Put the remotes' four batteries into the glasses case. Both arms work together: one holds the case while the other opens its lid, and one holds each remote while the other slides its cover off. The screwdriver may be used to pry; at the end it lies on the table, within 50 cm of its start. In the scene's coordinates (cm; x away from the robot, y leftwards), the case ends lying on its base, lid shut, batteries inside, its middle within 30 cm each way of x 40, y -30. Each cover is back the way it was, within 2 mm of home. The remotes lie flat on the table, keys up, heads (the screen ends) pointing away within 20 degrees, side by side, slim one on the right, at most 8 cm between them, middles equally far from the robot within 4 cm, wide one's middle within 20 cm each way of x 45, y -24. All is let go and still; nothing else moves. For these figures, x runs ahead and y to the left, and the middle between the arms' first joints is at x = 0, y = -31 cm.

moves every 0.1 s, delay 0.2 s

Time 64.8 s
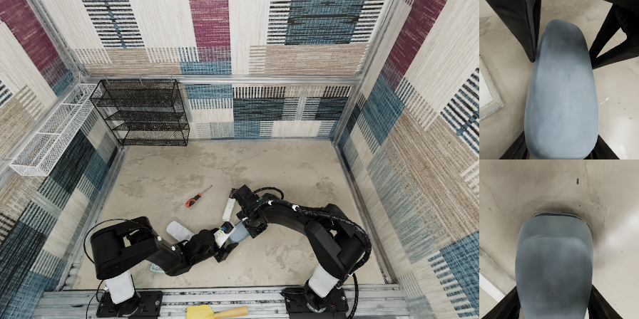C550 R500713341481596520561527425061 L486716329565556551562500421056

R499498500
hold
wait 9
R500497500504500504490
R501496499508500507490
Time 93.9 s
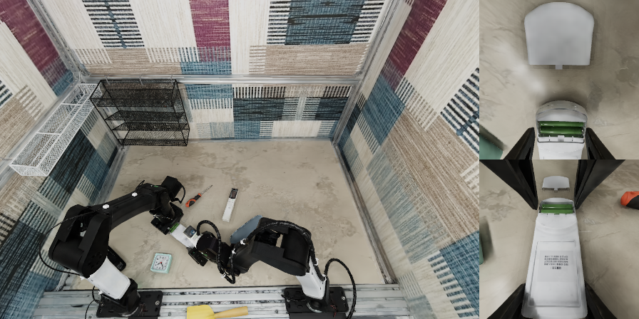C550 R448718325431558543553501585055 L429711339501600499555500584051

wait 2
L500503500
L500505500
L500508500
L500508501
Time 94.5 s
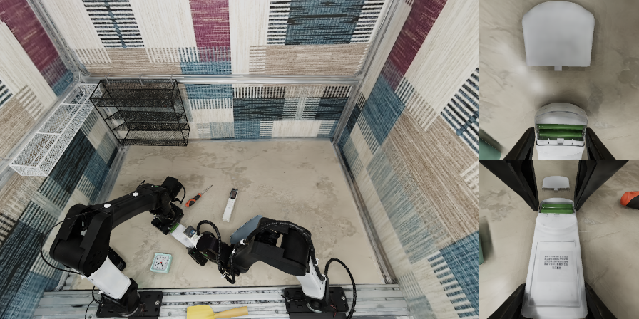C550 R448718325431558543553501585055 L429712339501600499555501584051

L500505502
L499505500
L499505500
L500505500
L500505500
L500505500
L499505500
L500505500
L500505500500501500486
L500505500500501500486
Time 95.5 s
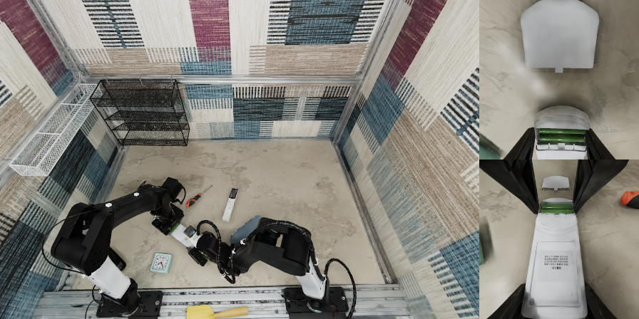C550 R448718325431558543553501585055 L429713339501600499555501584050

L499505499499501501492
L499505498499501501494
L499505498499501501495
L498505498499500501495
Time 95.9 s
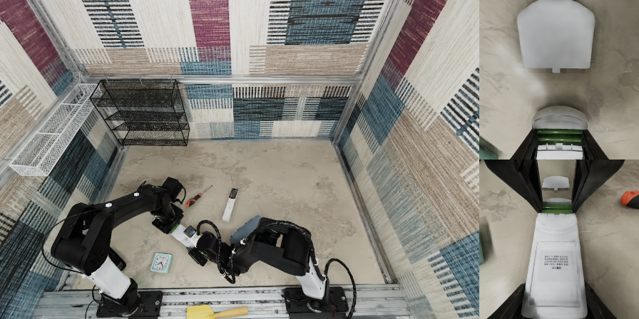C550 R448718325431558543553501585055 L429713339501600499555500584042

L498505498499500501504
L498505498
L498505498
L498505498
L498505498
L498505498
L498505498
L498505498
L498504498503501498500
L499503498507501495500
L499502498511501492500
L500502498513501490500
L500501498514501489500
L500501498514501489500
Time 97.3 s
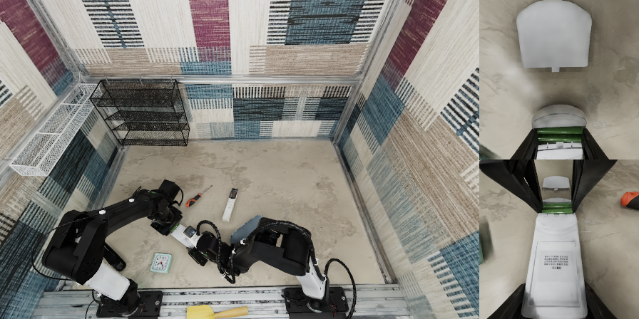C550 R448718325431558543553500585055 L429712339508599513554484582042

L500502498513501490500
L500503497512502490500
L500498497507502493500
L501493498503502496500
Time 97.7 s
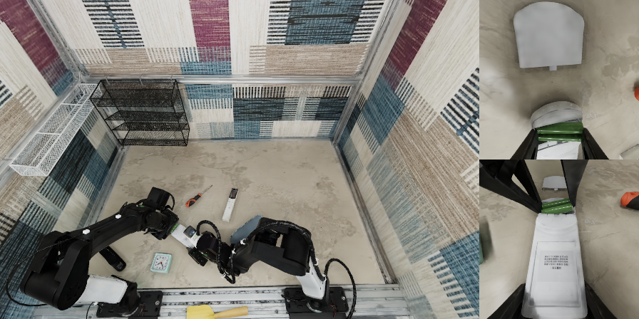C550 R448718325431558543553500585055 L429711339518595527552467579042

L501488498
L501483498
L501478498
L502472501
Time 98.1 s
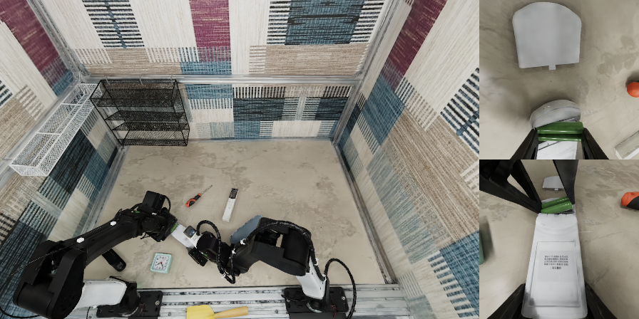C550 R448718325430558542552501585055 L428711338519594529551465579042

R501500502 L502475503502501498500
R501500502 L503479505503501498500
R501500502 L503484506504501498500
R501500502 L504485508504501497500
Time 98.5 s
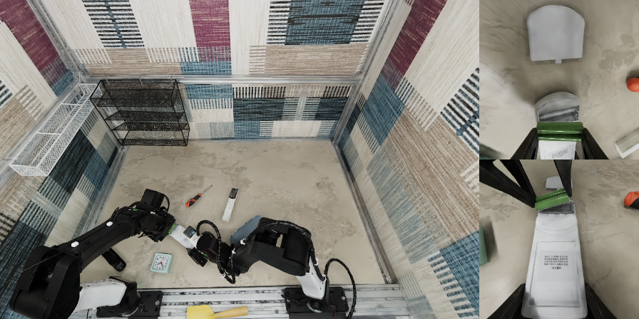C550 R448718325430557542552502585055 L427707336518595526552468580042

L505484510505502497500
L505484511505502497500
L504485510505501497500
L503490507504501498500
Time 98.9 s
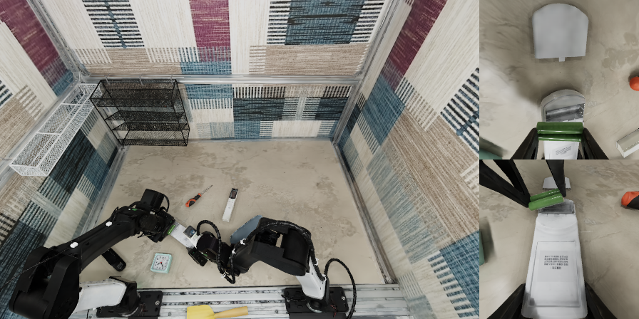C550 R448718325430557543553501585055 L428706336519595526552468579042

L501496502
hold
hold
hold
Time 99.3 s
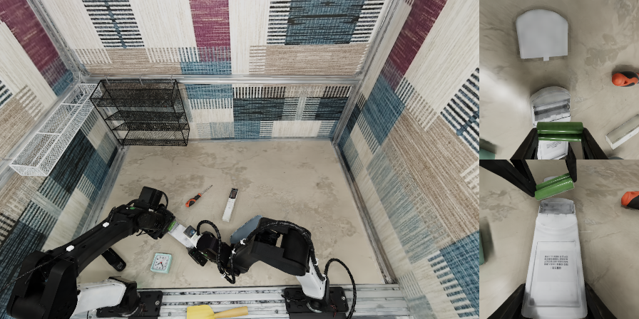C550 R448718325430557543553501585055 L428704338521593529552464578042

L512495508498503500500
L524490515496507499500
L534486522494510499500
L528492514494509499500
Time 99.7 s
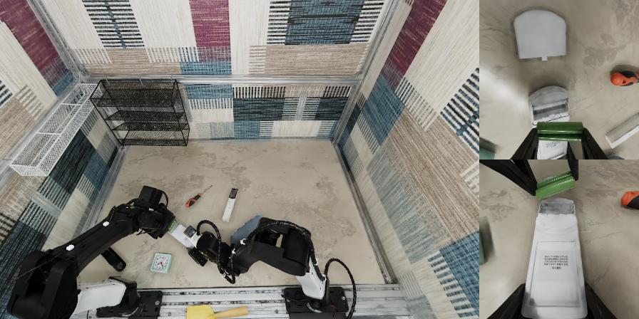C550 R448718325430557543553501585055 L430702341521594528553465577042

L528494508492508500500
L529496505490508501500
L536493509489510501500
L528496506491507501500
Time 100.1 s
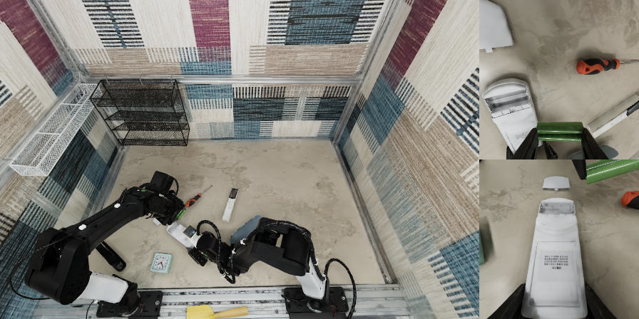C550 R448718325430557543553501585055 L442696349525594522561467572042

L528498498490507502500
L531500491488507503500
L540498492487508502500
L531500492489505502500
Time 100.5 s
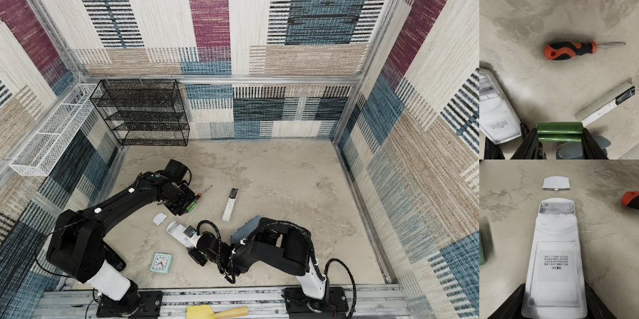C550 R448718325430557543553501585055 L451693352527595515566471569042

L528503485489504503500
L530505479488503504500
L537505477487504504500
L530505480489502503500
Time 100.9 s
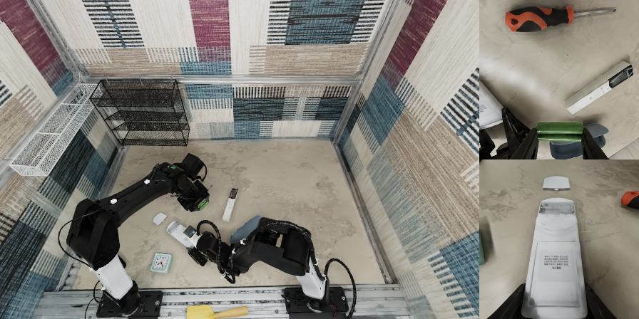C550 R448718325430557543553501585055 L462690352527596507572475565042

L527507478489501504500
L527508474488501506500
L533508473488501506500
L527508475490501506500
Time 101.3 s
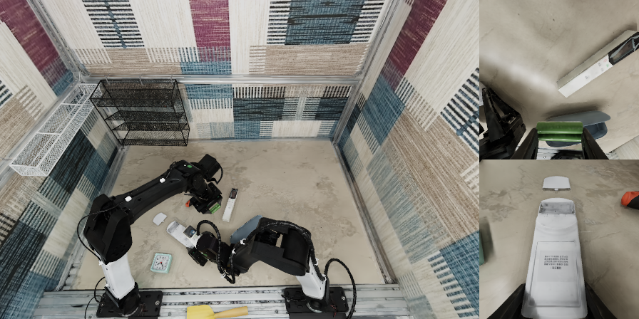C550 R448718325430558543553501585055 L473689348526597499575480563042

L525509473490501506500
L524509473489500507500
L527509475490500507500
L523510475490499507500
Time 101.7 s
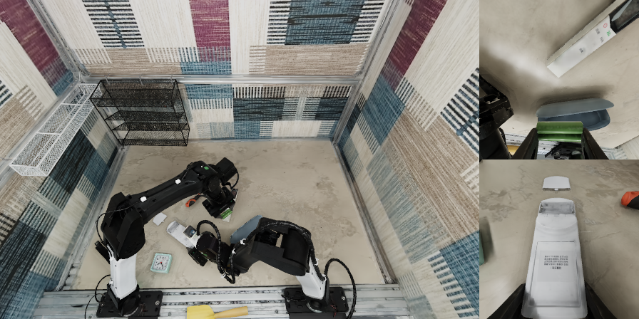C550 R448718325430558543553501585055 L485689343524597493578485560042

L517511475491499507500
L511512479492498507500
L509512482494497506500
L508512484495498505500
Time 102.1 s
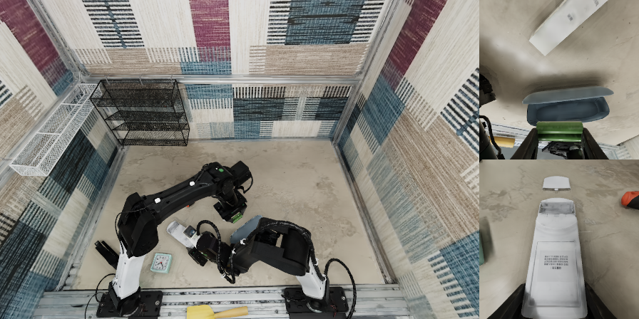C550 R448718325430558543553501585055 L493689339522597489580489559042

L506512485495498505500
L506511488495498505500
L506512489496498505500
L505512488496498505500
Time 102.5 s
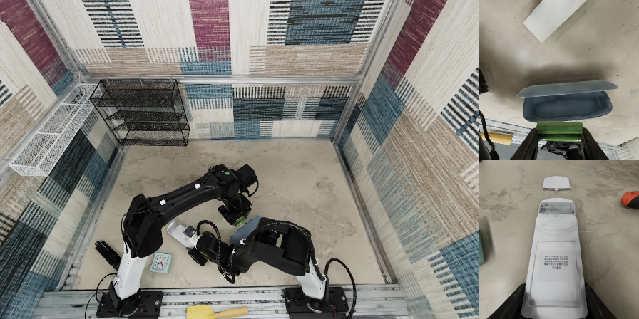C550 R448718325430558543553501585055 L497690336521597488580490559042

L505512486496499505500
L503511489496499505500
L500511491496498504500
L498510492496498505500
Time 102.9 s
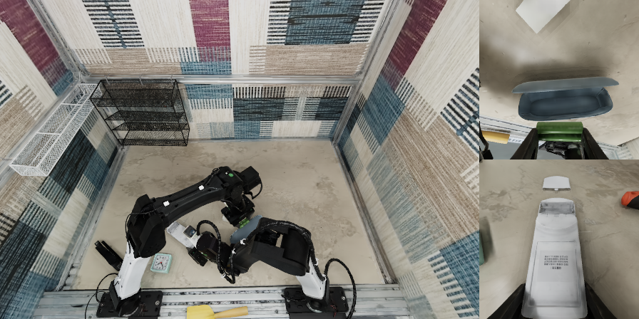C550 R448718325430558543553501585055 L499691335521597487580491559042

L497510492496498505500
L497510492496499505500
L497511493496499504500
L497509493497499504500
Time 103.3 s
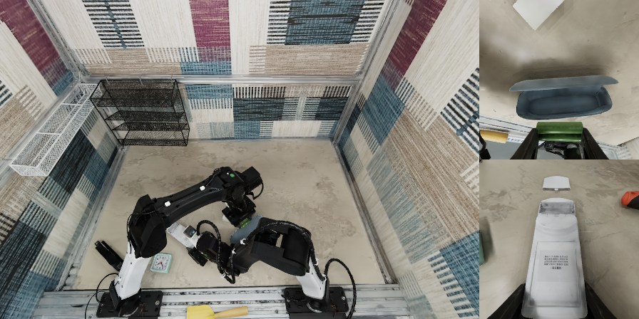C550 R448718325430558543553501585055 L499691334520597487580491560042

L498506495498499503500
L498503496
L498503498
L498502500
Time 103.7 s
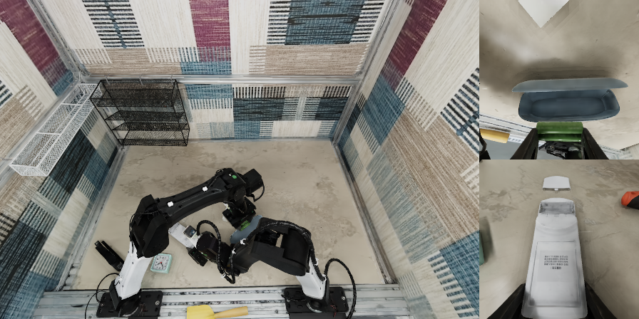C550 R448718325430558543553501585055 L499693333518597485579495561042

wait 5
L502512498497500501500
L504523495495500502500
L506530493494501502500
L507531492495500501500
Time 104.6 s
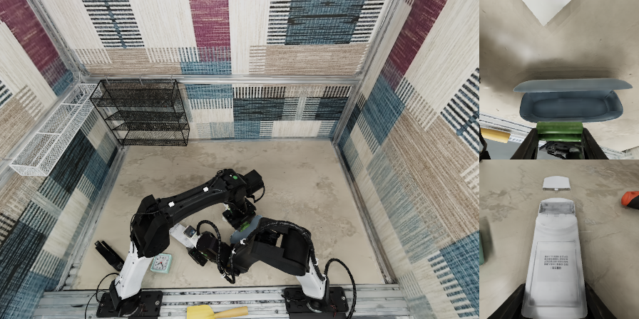C550 R448718325430558543553501585055 L499695333516597483579498561042

L508519494497500499500
L509514495499500497500
L510512496500500496500
L508514495
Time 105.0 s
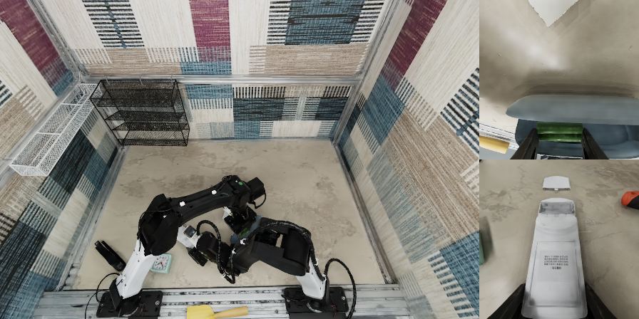C550 R448718325430558543553501585055 L500704331513597479579503561042

L508508497
L508506498
L508506498
L506509497
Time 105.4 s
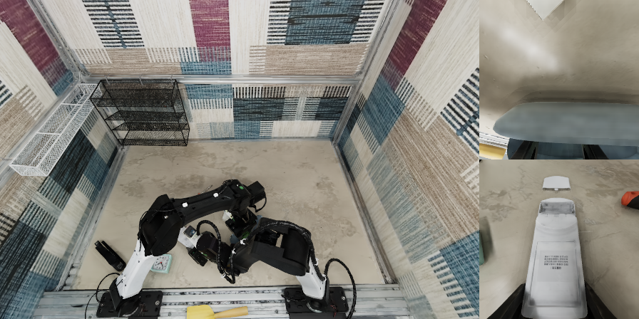C550 R448718325430558543553501585055 L500707330514597479579502561042

L506510496
L506511496
L506509496
L505506496
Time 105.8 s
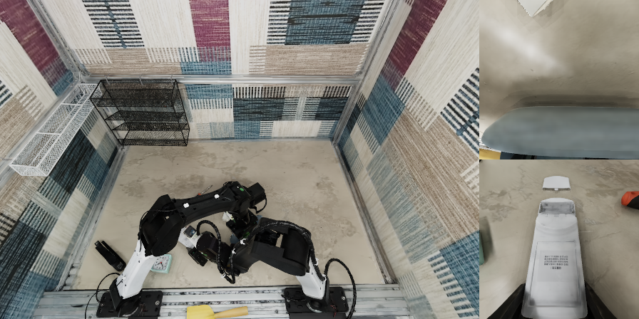C550 R448718325430558543553501585055 L501710329514597479579502561042

L505503497
L504501498
L504501498
L504501498
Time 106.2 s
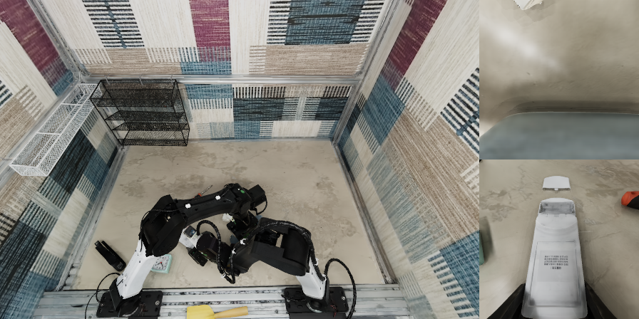C550 R448718325430558543553501585055 L501711329515597479579501561042

L504501498
L503501498
L502501498
hold
hold
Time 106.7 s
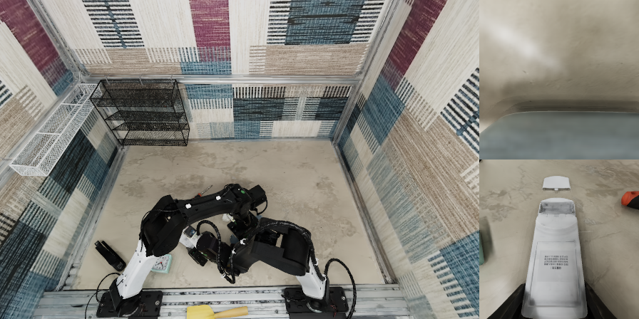C550 R448718325430558543553501585055 L502712329516596479579501561042

hold
hold
L499500500500500501514
L499500500500500501511
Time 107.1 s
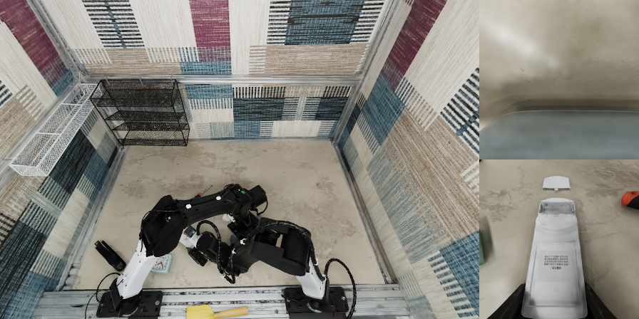C550 R448718325430558543553501585055 L502712329516596479579501561042

L500500500500500500506
hold
hold
hold
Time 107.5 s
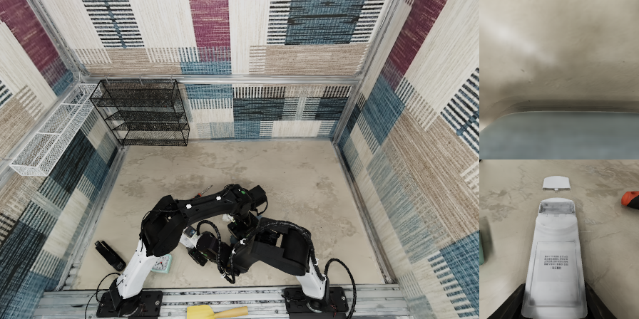C550 R448718325430558543553501585055 L502712329516596479579501561053

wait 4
L497483503
L494466507
L491450512
L491439515
L476449519
